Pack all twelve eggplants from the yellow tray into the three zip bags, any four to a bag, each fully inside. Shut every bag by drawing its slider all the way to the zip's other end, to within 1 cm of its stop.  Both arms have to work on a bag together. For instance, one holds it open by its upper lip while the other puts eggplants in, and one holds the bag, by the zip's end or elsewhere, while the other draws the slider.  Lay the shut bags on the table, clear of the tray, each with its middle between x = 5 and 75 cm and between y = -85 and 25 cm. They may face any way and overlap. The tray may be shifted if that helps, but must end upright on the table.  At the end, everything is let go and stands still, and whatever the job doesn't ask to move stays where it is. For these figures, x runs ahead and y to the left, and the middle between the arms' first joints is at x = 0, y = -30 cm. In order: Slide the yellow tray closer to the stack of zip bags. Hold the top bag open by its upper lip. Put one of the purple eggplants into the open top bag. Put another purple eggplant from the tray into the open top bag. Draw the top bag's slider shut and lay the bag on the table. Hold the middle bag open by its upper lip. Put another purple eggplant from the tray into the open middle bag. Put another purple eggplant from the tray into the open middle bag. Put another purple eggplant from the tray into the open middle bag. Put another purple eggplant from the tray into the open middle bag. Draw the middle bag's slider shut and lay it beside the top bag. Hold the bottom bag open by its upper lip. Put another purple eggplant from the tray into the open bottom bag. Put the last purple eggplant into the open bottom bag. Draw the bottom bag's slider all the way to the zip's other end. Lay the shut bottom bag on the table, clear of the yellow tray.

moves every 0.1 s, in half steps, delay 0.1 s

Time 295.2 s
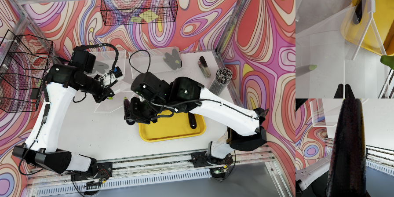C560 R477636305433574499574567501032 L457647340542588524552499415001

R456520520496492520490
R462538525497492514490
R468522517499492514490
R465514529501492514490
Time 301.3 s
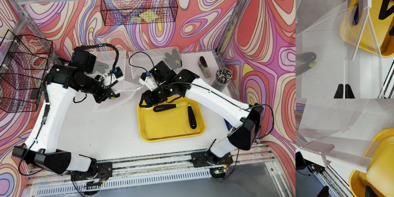C560 R492661334437578500564552556046 L458647340543587524551498414001

R564516498534454497500
R562516499534454497500
R562518503536454497500
R560516505536454497500
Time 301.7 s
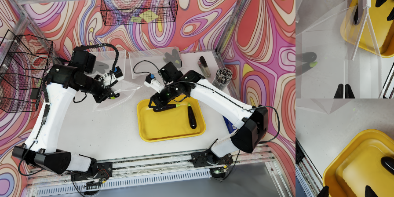C560 R501668338441581502554537576046 L458647340543587524552499414001

R558516505536454497500
R558516505536456497500
R556516505536456499500
R556516505534456497500
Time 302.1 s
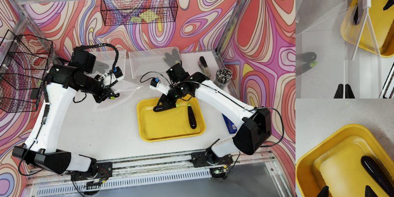C560 R511675343444582505538521590046 L458647340542587524552499414001

R554514505534456497500
R552516505534456497500
R554518503534456497500
R554516503534456499500
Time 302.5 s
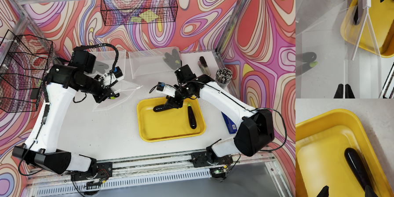C560 R520682347446584510522502598046 L458647340542587524552499414001

R554516503534456499500
R550516500532456499500
R529502490522466502500
R523498488518470504500
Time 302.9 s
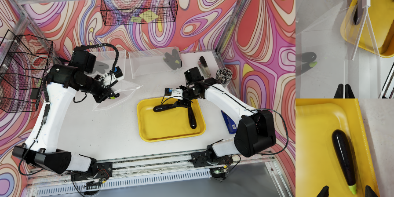C560 R530688352448584515504485599046 L458647340542587524552499414001

R521496486516472505500
R523500484514474505500
R516494481507480507500
R508490479503482506500
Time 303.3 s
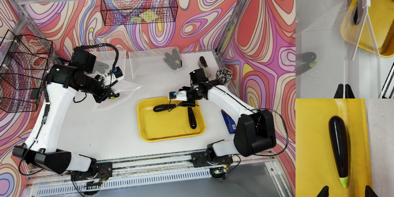C560 R536692354449584519493474596046 L458647340542587524552498414001

R504490478501484508500
R506494476499488508500
R508496475497490508500
R506496474497490508500
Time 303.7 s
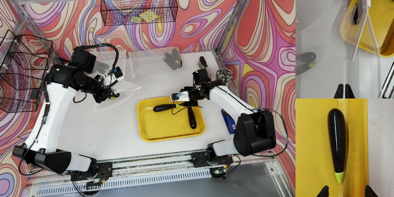C560 R538692356448583521487468594046 L458647340543587524552498414001

R504494474497490508500
R504496474495490508500
R500494474493492507500
R494490471491494509500
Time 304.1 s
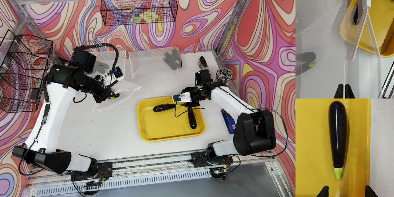C560 R541694357449583522483465592046 L458647340543587524552498414001

R491490469489496509500
R491490469487496509500
R491492469487498509500
R491492467487498509500
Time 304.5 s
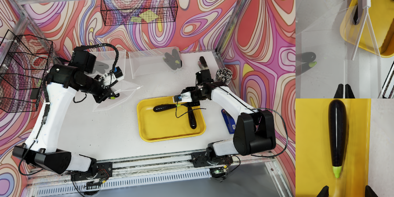C560 R541694357448583522481464591046 L458647340543587524552498414001

R493492469487500509500
R496494474490500505500
R498494482492500503500
R499498490
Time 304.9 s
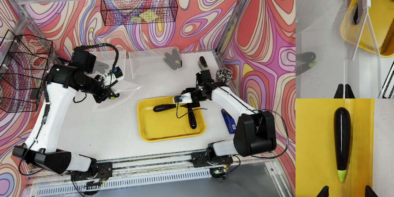C560 R540693354445582518481467592046 L458647340543587524552498414001

R500500496
hold
R502498504
R502498504
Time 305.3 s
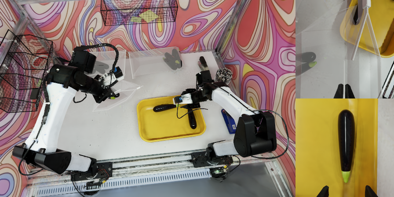C560 R540693352445582516481469593046 L458647340543587524552498414001

R501498506
R500498504
R500498504
R500498504
R500498504
R500498504
R500498504
R500498504
R500498504
R500498504
R502498504
R502498504
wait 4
R495518514504502498486 L500498498
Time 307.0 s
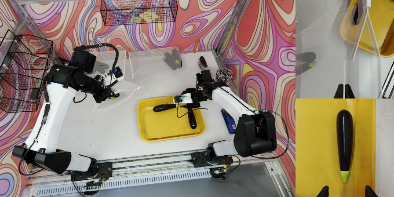C560 R540692353445582517482468593046 L458647340543587524552498414001

R488536525508504497486 L503498494
R480562526507504495492 L505496492
R475584514499502494500 L505494490
R480572504497500494500 L505494490
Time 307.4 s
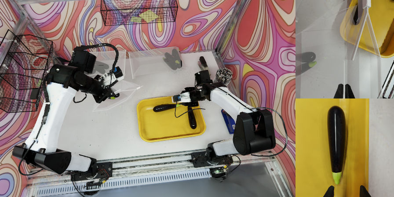C560 R538696357445581521483464592033 L458647340543587524552498415001

R482560504 L503492490
R484552503 L505490488
R482556496496500498500 L505490488
R489548491494500497500 L505488490
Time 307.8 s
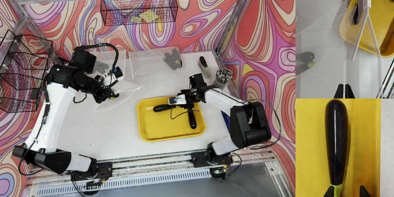C560 R535703359446582522482464592033 L458647339543587523553497415001

R491542491494502497500 L503488490
R491538489494500497500 L503486492
R491542487492500497500 L503486492
R493544483492500495500 L503486492
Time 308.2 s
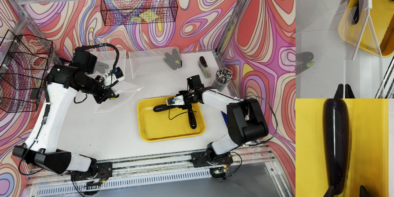C560 R533706360446581522482464592033 L459648339543588522553496415001

R493542483492500495500 L503484492
R493540483492500495500 L503484492
R493542483492500497500 L501484492506502501499
R496540482492500495500 L498486496506500501499
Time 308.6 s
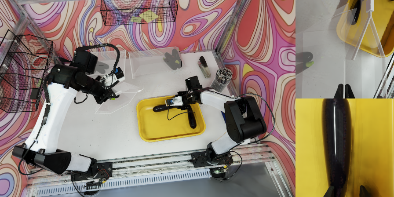C560 R532709360446582521482464592033 L459647338543588522552496415001

R500538480490500495500 L498490496
R500534480492498495500 L500492498
R502530482492500495500 L500494500
R502526482494500495500 L500496500
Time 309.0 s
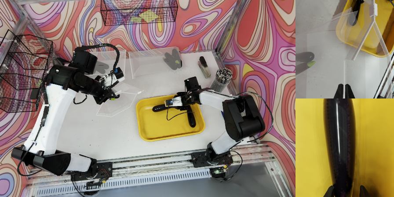C560 R532710360446582521482465592033 L459646338543587523552497415001

R502526480492498495500
R501522484492498497500
R501514490
R501506494
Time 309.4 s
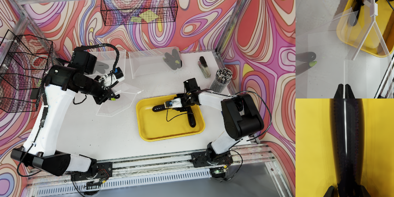C560 R532713358448583519482468593033 L459645337542587524552498415001

R500502496
hold
hold
R500500496500500500477
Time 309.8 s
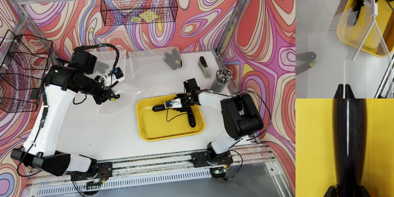C560 R532713358448583518482468593033 L459645337542587524552498415001

R500500496500500500477
R500500496500500500485
R500500496500500500485
R500500496500500500485
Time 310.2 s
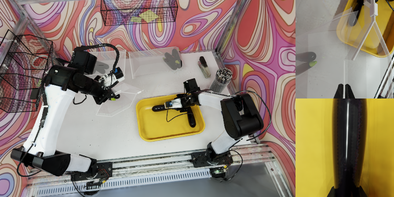C560 R532714358447583518482468593026 L459645337542587524552498415001

hold
hold
hold
hold
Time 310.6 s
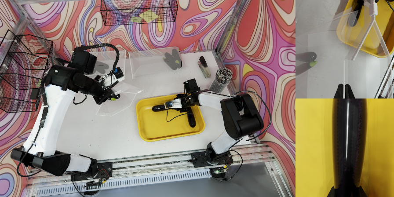C560 R532714358447583519482467593026 L459645338543587524552498415001

R505480484490502497490
R508462473482504496490
R507428464476514498490
R502396472474522502490
R495378469473532506490
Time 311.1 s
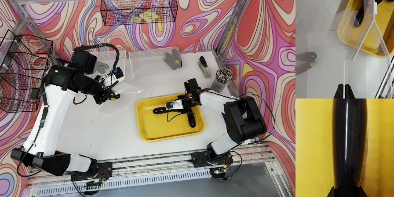C560 R533709352450586511483478596026 L459645338543587524552498415001

R494380457469538507490
R491392437463542507490
R488400429461544507490
R484400428461544507490
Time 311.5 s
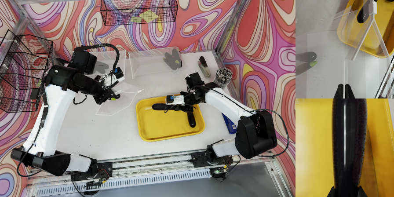C560 R532692344449586508499491600026 L459645338543587524552498415001

R480400432461546509490
R478400436461546509490
R473402437463546509490
R467402439463546509490
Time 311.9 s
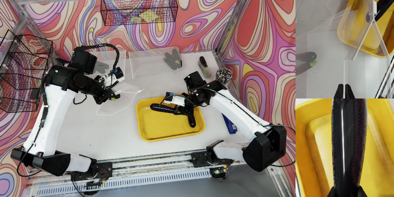C560 R528679332449586501518509598026 L459645338543587524552498415001

R463402443463546509490
R460404448463548509490
R458406452465548511490
R456408454465548511490
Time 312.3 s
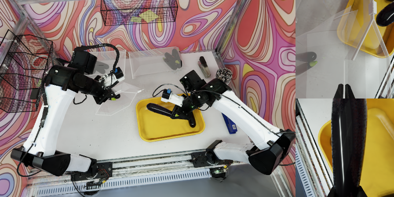C560 R523666321447585495535527590026 L459645338543587524552498415001

R454406458465548511490
R449404463467548511490
R447408467465548511490
R442416473463546509490
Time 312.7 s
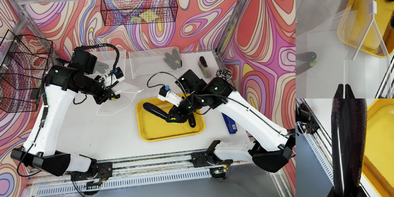C560 R516654312444582491549542576026 L459645338543587524552498415001

R440420477463548507490
R435420480463546507490
R433418482465546509490
R431420488465546509490
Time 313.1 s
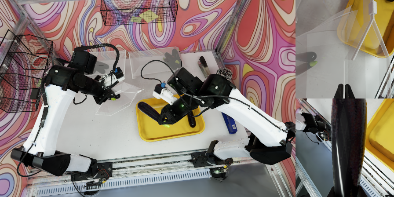C560 R507643305441580486561555556026 L459645338543587524552498415001

R427422490465546509490
R422426495465546509490
R420428499465544509490
R413434506467542511490
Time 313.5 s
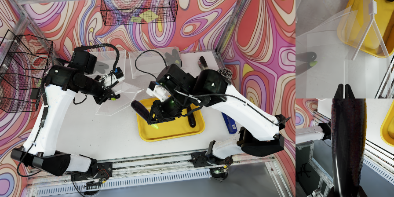C560 R497633301438576483570564533026 L459645338543587524552498415001

R409438512471540513490
R428454516479532512490
R427472526482528517490
R422484537484526519490
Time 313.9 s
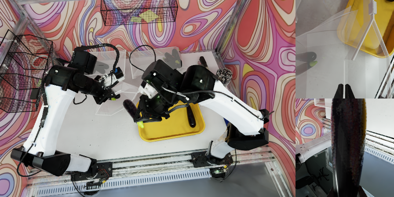C560 R487628300435574482573567511026 L459645338543587524552498415001

R424510548490518519490
R427538554496512518490
R439548555501506516490
R446538564504504518490
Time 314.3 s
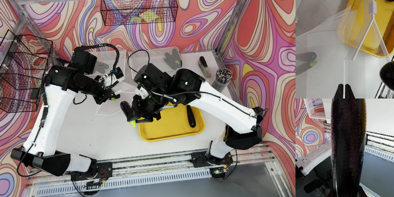C560 R480636303435574481575566499026 L459645338543587524552498415001

R450522568508502523490
R452522568508500521490
R457512554508498519490
R457506554508496519490
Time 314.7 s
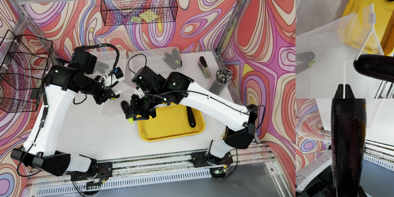C560 R477645310434573482575566496026 L459646338542587524552498415001

R461500555509496517490
R465498559509498517490
R467498555509498515490
R470492548511496515490
